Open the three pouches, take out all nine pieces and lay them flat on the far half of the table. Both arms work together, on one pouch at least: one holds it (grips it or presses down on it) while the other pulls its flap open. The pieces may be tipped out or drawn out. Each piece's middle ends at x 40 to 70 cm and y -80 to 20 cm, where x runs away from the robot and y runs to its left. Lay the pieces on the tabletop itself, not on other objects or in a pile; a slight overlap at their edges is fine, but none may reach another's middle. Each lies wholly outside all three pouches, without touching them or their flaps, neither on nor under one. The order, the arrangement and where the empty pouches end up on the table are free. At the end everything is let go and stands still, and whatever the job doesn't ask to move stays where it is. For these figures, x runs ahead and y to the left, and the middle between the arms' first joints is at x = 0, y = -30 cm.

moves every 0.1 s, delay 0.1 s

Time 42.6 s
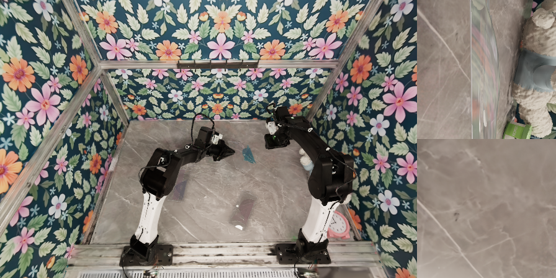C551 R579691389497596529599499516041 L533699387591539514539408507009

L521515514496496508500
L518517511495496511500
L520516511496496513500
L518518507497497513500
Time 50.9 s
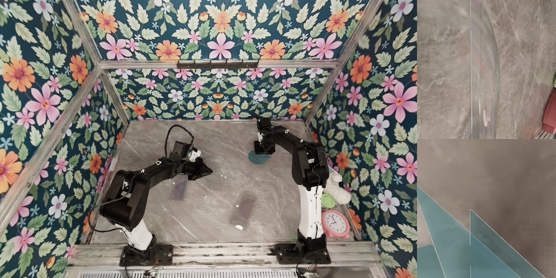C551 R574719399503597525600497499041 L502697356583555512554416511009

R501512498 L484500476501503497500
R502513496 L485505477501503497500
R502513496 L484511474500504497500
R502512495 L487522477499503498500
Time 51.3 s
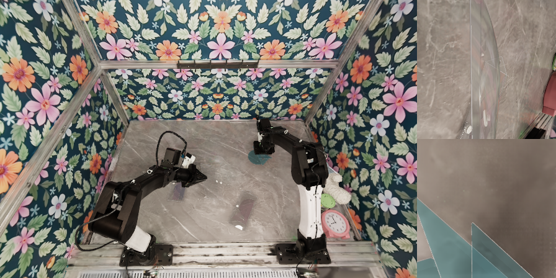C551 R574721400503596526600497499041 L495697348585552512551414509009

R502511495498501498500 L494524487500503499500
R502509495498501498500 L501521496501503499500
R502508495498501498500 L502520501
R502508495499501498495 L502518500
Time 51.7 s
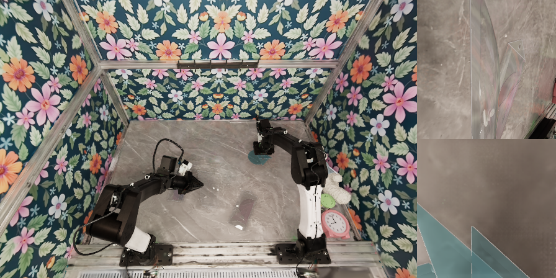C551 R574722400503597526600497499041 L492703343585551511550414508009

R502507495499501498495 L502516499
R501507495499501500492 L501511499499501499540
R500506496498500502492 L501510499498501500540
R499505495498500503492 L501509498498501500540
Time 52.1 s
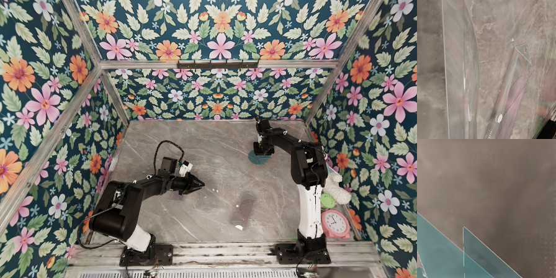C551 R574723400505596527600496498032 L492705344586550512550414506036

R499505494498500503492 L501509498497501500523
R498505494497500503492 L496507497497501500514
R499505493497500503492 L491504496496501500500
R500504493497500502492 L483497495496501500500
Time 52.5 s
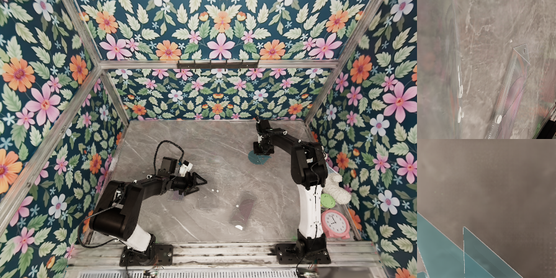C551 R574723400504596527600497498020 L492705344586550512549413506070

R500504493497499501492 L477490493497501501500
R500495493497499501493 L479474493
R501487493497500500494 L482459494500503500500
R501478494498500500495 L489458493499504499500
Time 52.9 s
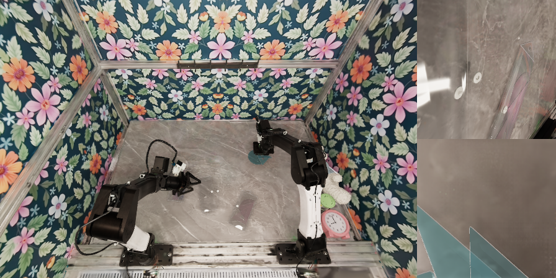C551 R573723400503596528600498498016 L485702344585551513550414508070

R501469494498500500506 L492465491497503499500
R501470497 L496483488494503500500
R500471501 L498493489494502500500
R499472506504500501500 L499496493495502500500
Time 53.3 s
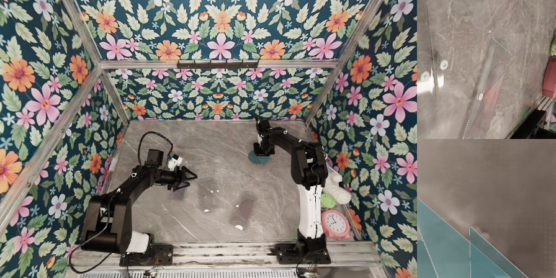C551 R574722397504598521600497498016 L482692344586550512550414506070

R498472509505500502500 L500496496497501499500
R499472509505500502500 L500495498
R498472511506500502500 L501495499
R498475511506500501500 L501495500
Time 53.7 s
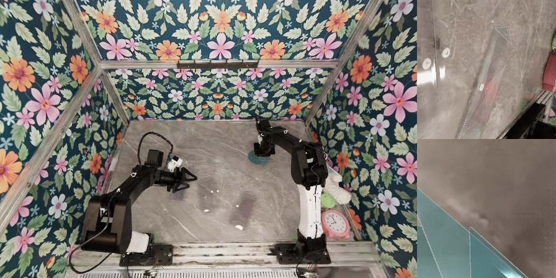C551 R574721396504598519600497498016 L482692342586551510550414508070

R499480509506500501500 L501496501
R499489505503500501500
R500498502
R500504501
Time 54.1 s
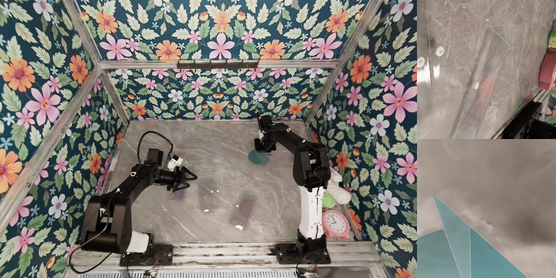C551 R573714398502597525600498498016 L482691342586550509549413508070

R500505500
R501505499
R501505499
R501505500
R501505499
R501505499
R501505499
R501505500
R508505510
R515505521
R523504531
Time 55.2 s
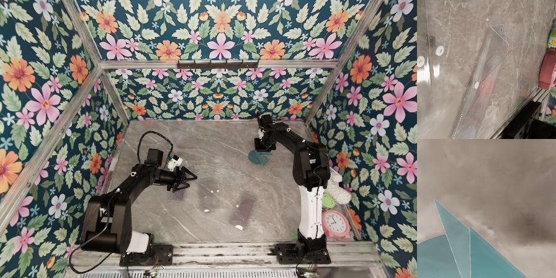C551 R574715400501597525600499498016 L482691342586550509549413508070

R527504533
R527504531498498499500
R517505517497497499500
R510512508496496499500
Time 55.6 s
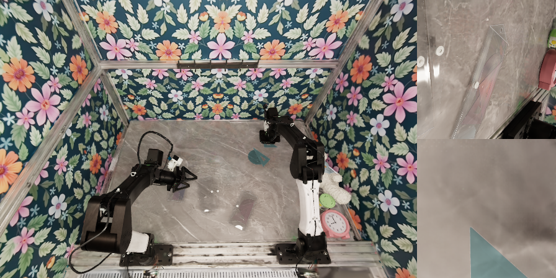C551 R583715414502596528600499495016 L482691342586550509549413508070

R506517503495496499500
R503520503497497499500
R502521501497498500500
R502517498
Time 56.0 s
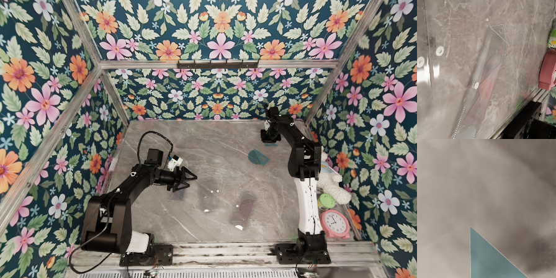C551 R585718416502596526600498497016 L482691342586550509549413508070

R500515498
R500513498499499500514
R500512497498499500513
R500510497498499500508
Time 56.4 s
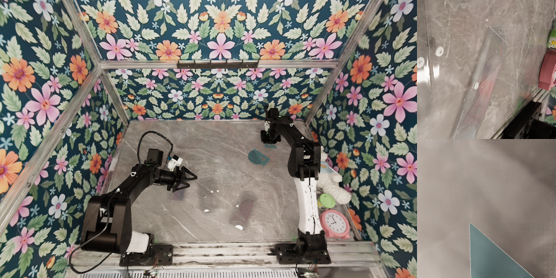C551 R585720417502597526600499497024 L482691342586550509549413508070

R500509497
R500509497
R500509497
R500509497
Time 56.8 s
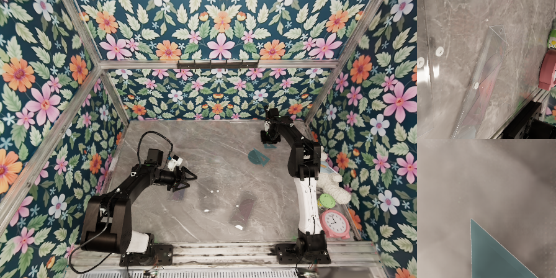C551 R585721417502597526600499497028 L482691342586550509549413508070

R500508497
R500497498
R500486499
R500473498500498500500
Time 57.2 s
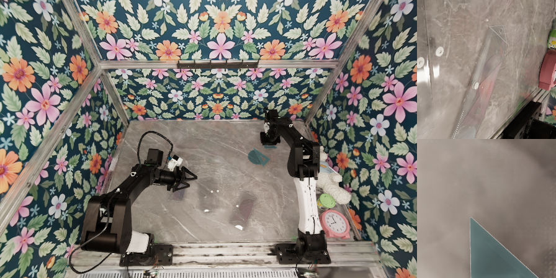C551 R585723416502597524600499498028 L482691342586550509549413508070

R501461499501496500500
R502459493503488502512
R504460485503482503512
R505460477504476504507
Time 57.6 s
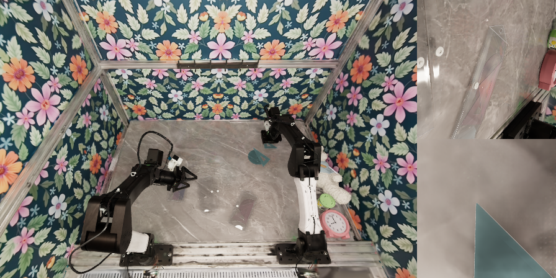C551 R586719414500598522600499504036 L482691342586550509549413508070

R503453479508473505500
R500451481512471505500
R497453481514470505500
R495458479515469505500
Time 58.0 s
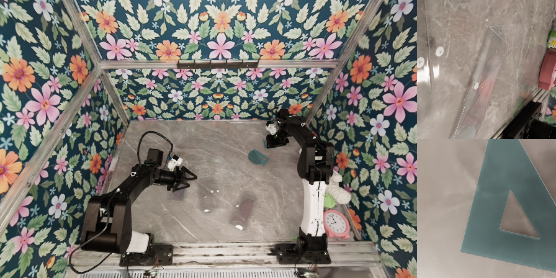C551 R589713405490597520596504527040 L482691342586550509549413508070

R495461480515470505500
R495466488514477504500
R494468491514480504500
R493471491513483504500
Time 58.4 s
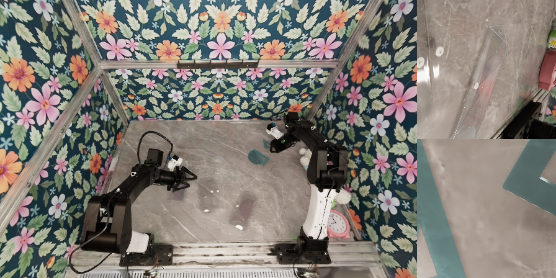C551 R590709397480595523586506550040 L482691342586550509549413508070

R494473488511484503500
R495472491511486503500
R495473495511489503500
R495474496510491503500
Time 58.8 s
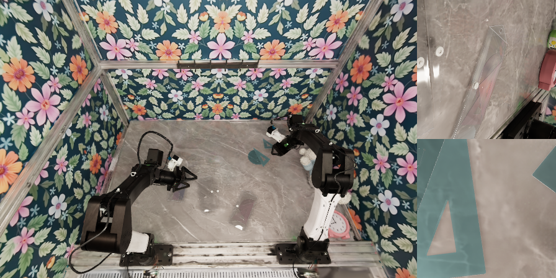C551 R589707393474593525578505562040 L482691342586550509549413508070

R495476495509492502500
R495476495509492502500
R496476494508492502500
R496476495508493502500
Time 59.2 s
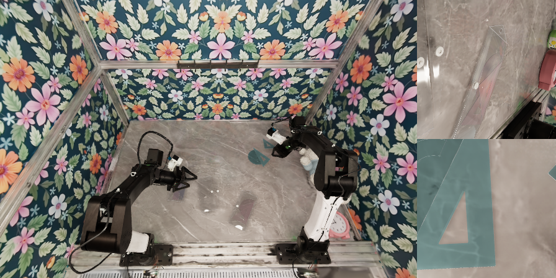C551 R589706391471592526573503568040 L482691342586550509549413508070

R496477497507495502500
R496478499506497502500
R496478501506498502500
R496479501506499502500
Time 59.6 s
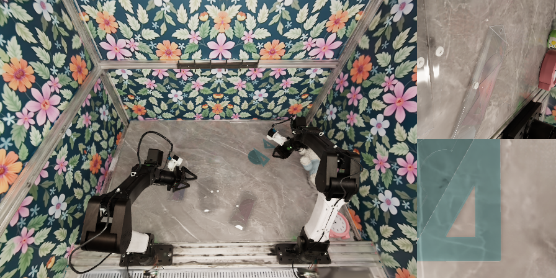C551 R589706390470591527570502571040 L482691342586550509549413508070

R496479501505499502500
R497479500505499502500
R497481501504500502500
R498488500
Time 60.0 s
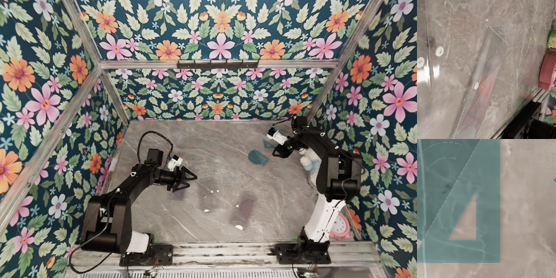C551 R588702390469590530570501572040 L482691342586550509549413508070

R499496499
hold
hold
hold
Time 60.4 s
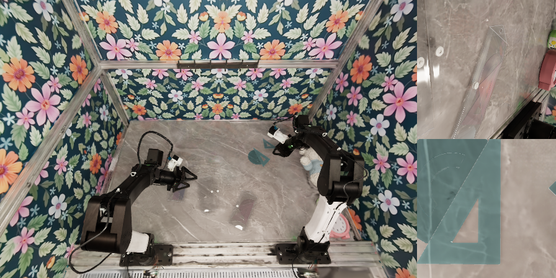C551 R588700390468589531570500572040 L482691343586550509549413508070

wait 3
R495513507
R490526512
R485539516499500501500
R482550517497500501500
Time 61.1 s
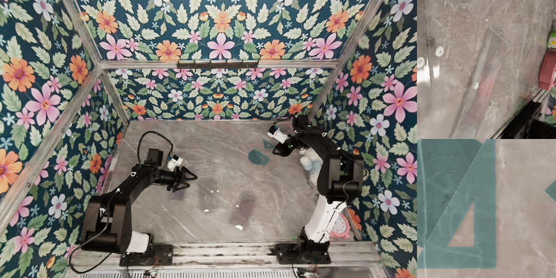C551 R588702392468589532571500571040 L482691343586550509549413508070

R478554516496500501500
R482541512
R488532509
R492527507
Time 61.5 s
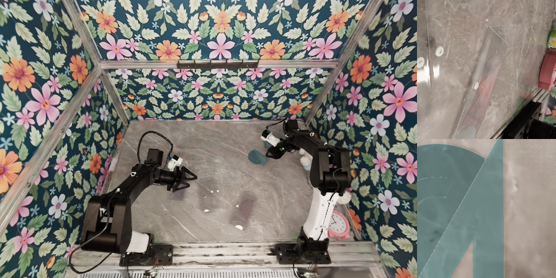C551 R583714396466590529570504571040 L482691343586550509549413508070

R495528505
R495532500
R495531498
R495527497
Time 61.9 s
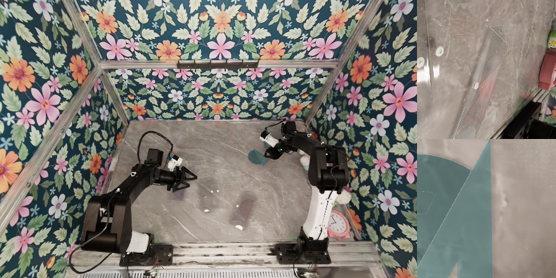C551 R583719398466589531571503570040 L482691343586550509549413508070

R495521498
R495518497
R495517497
R495517496
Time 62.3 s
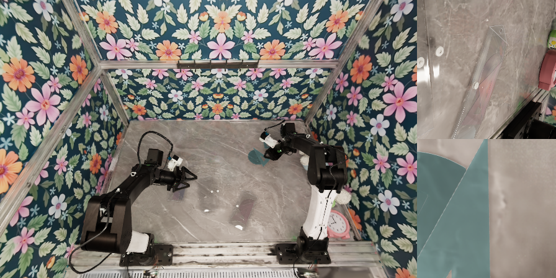C551 R583720398466589532571502570040 L482691343586550509549413508070

R495517495497499499495
R495517495497499499495
R496515495497500499492
R498510497498500499492
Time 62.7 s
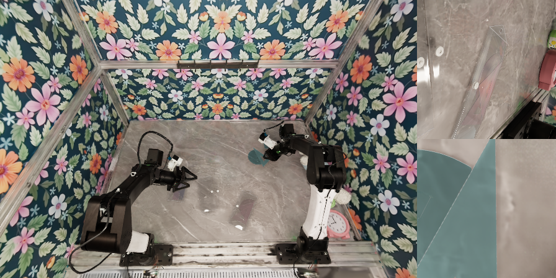C551 R582723398466589531571503571035 L482691343586550509549413508070

R500505498499500499492
R501504497499500499494
R500504497
R500504496
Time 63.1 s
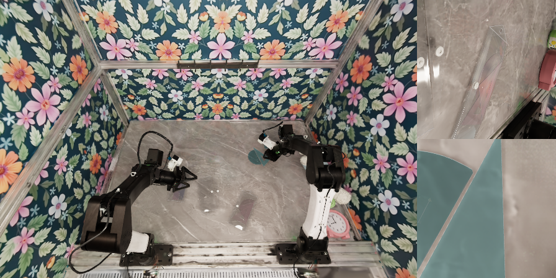C551 R581723398466589531571502571025 L482691343586550509549413508070

R500504495
R500504496
R500504496
R500504496499500499500
R500504496501500497500
R500504496
R500504497
R500504497499500498495
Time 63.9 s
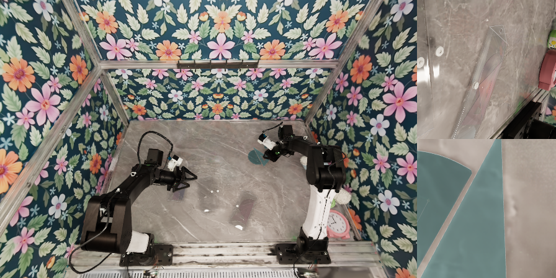C551 R581724398467589533571500571024 L482691343586550509549413508070

R500504497499500499495
R500504496498500499492
R501504497498500499492
R501504497499500499493
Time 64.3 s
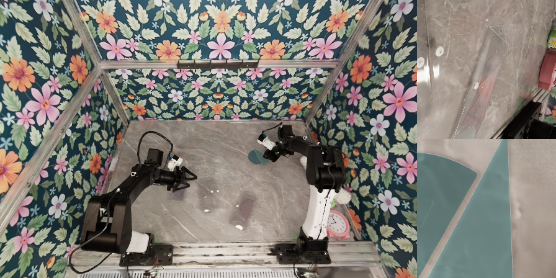C551 R581724398467588533570500571017 L482691343586550509549413508070

R502503498499500499495
R502503498499500499495
R502504497498501499506
R502504497
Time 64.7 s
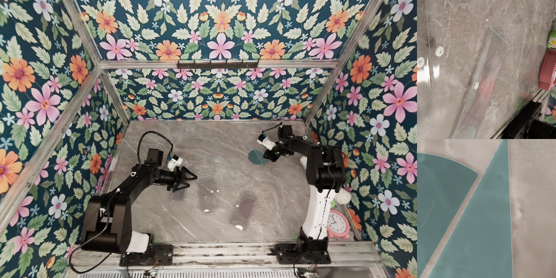C551 R581724398467588533570500571017 L482691343586550509549413508070

R502495498
R502486498
R501477498
R502469498
R502469500
R502470504
R502470508505500500500
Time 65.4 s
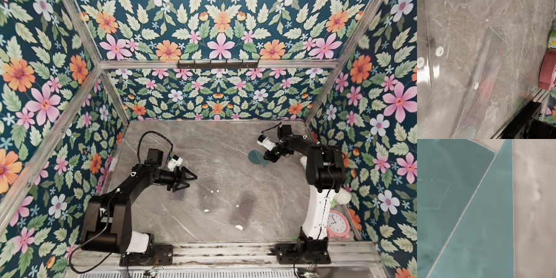C551 R581723395468591527571503571017 L482691343586550509549413508070

R502470510507500500500
R502470511507500500500
R501470512507500500500
R501471513508500501500
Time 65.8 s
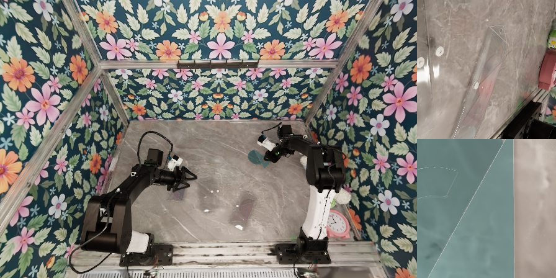C551 R581723394469592525571505571017 L482691343586550509549413508070

R500475515508500501500
R500484511506500501500
R500494507503500501500
R500501503
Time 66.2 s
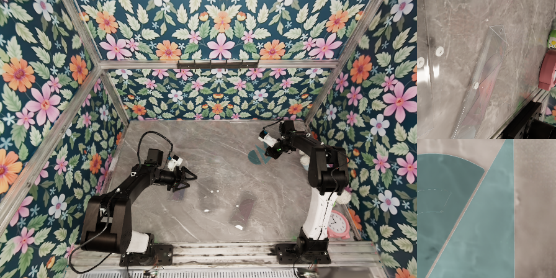C551 R581716397469590531571500571017 L482691343586550509549413508070

R499502502
R499502502
R499502501
R499502500
R499503500
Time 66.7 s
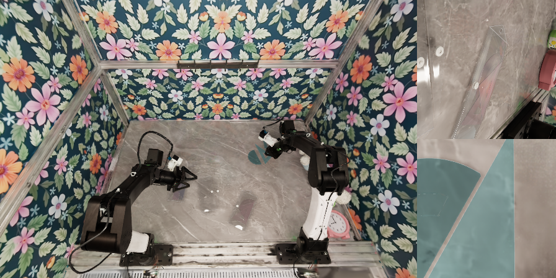C551 R581715397469590532571499571017 L482691343586550509549413508070

R499503499
R499503499
R499503499
R499503499
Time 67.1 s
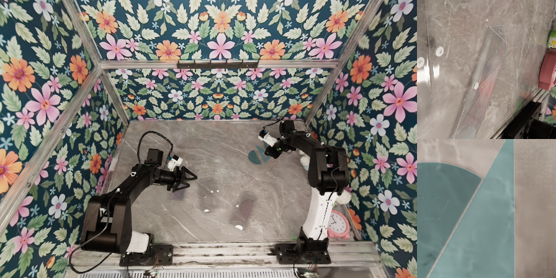C551 R581715398469589532571500571017 L482691343586550509549413508070

R492503510499502500500 L504502513501498498495
R484503520499505500500 L509504526502496495495
R477503531499508500500 L514504538503495491492
R473506532498509499500 L518500544505495488492
R474508531497511498500 L521496546507495485492
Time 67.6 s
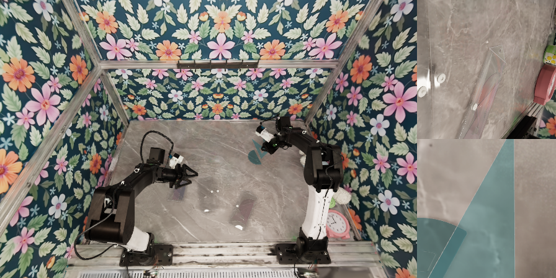C551 R576714406468588535572499569017 L484694349587547513546412511061

R484509521496510498500 L518491537507496487492
R487509521495511497500 L519488534508497485494
R486509524495512497500 L521487531507499483500
R482509530496512497500 L523490531506500481500
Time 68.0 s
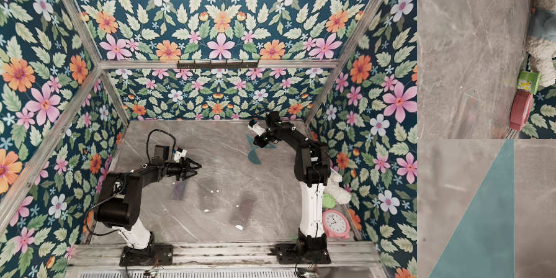C551 R568714416469587538577499564017 L489695361591536519535407510052

R485511519495510497500 L518491522505500485500
R490519510494509497500 L521487515506503481500
R495525506494508496500 L525483510508506477500
R500528504495507496500 L525487502507508477500
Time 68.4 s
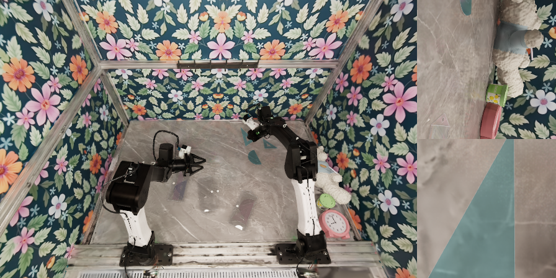C551 R561714424472587540581500559017 L495697369596521520520402509052

R502529501496505496500 L521486493506509480500
R503524497497504497500 L512478491508507485500
R503519499498503497500 L506475493510504490500
R503517498498502497514 L502480496508502494500
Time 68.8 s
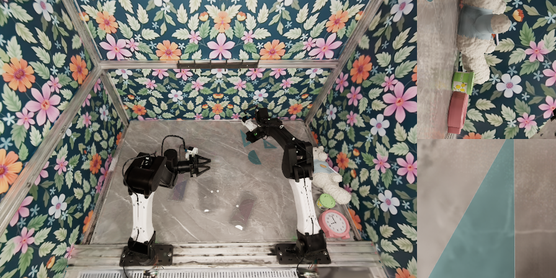C551 R561719425473588538583501556017 L502698369599505514504400509052

R503515498498502497513 L501488497506501497500
R503515498498502497508 L501494497503501498500
R503515498498502497500 L500496497
R503515498498502497500 L500498498
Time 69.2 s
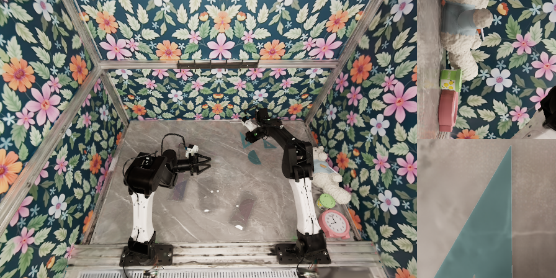C551 R561719425473588539583501556029 L502694368599501513500400504052

R503515497498502497500
R503514497498502497500 L500502499
R502511497498501497500 L500503499
R500499499 L500503499
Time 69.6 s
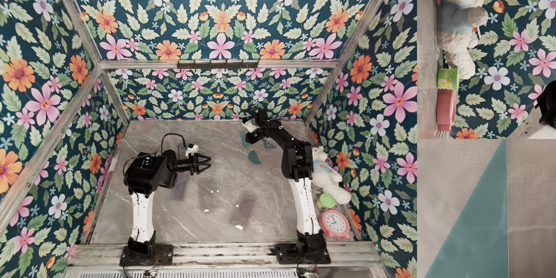C551 R561722425475589538584500555029 L502693368599500513499400502052

R500487500
R497473498500498499500
R495461497501497499500
R485462487501490497515
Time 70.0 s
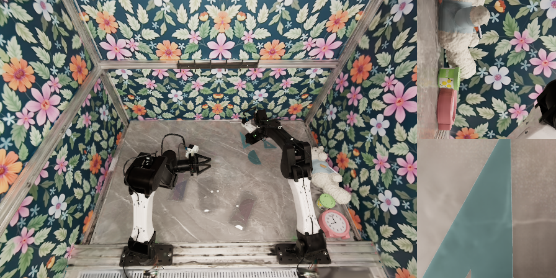C551 R561721424477590536584499554029 L502694368599500513499400503052

R476465476501484495515
R479468478501485495508
R477462475503482494500
R479459474504480494500
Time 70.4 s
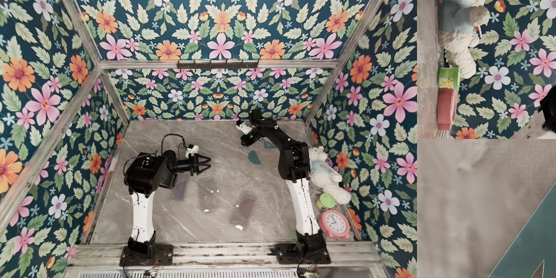C551 R554719419477592531577498564044 L502694368599500513499400503052

R486462477504483495500
R484462474504481494500
R482464470504478494500
R486468474503482495500
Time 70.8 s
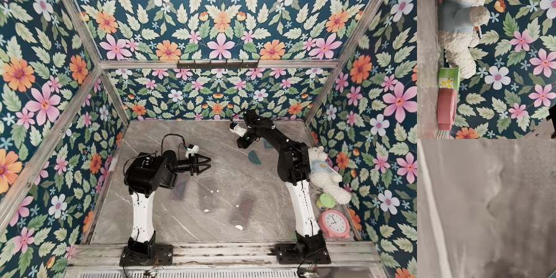C551 R548715412477594527564494576044 L502694368599500513499400503052

R484467471503480495500
R484466469504478494500
R490469473503482495500
R488467470503480495500
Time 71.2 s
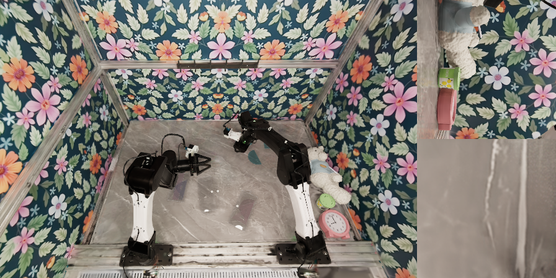C551 R541712404478595522548491587044 L502694368599500513499400503052

R487467467503478495500
R492470471503482495500
R490469467503480495500
R490469464503478495500
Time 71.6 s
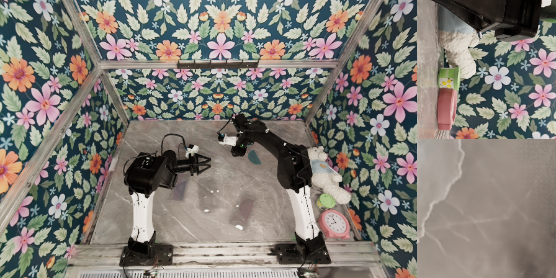C551 R536708395480596518531488595044 L502694368599500513499400503052

R495472471502482496500
R494471468502480496500
R494472464502478495500
R495472456502474494500
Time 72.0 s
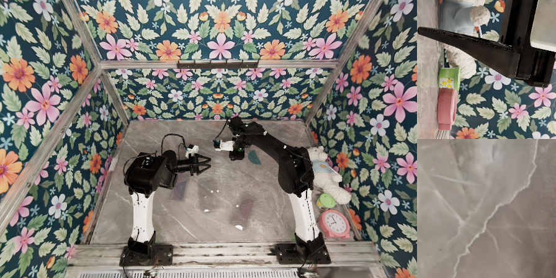C551 R532705387481597515512487598044 L502694368599500513499400503052

R493470451502472494500
R495470451502471494500
R499471453501471494500
R503474453501471494500
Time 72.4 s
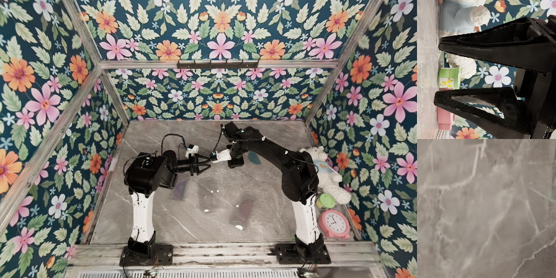C551 R527701374484598511485487598044 L502694368599500512499400503051

R505476452500471494500
R506477450500471494500
R507477452500471494500
R510478453500471494500
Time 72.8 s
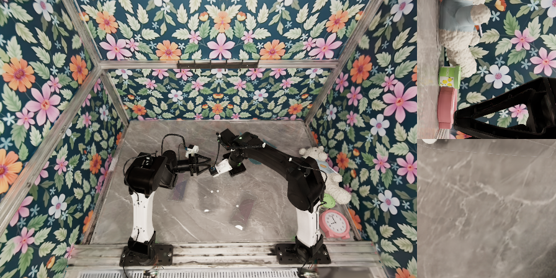C551 R525698361488599507458489590044 L502694368599500512500400503051

R512479453499471494500
R515480453499470494500
R516481456499472494500
R515483467499479496500
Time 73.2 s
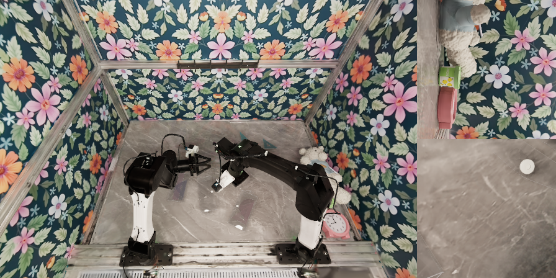C551 R525696348492600503434492575044 L502694368599500512500400503051

R515484472499482496500
R516486475499484496500
R516487474498484496500
R515486476498486497500
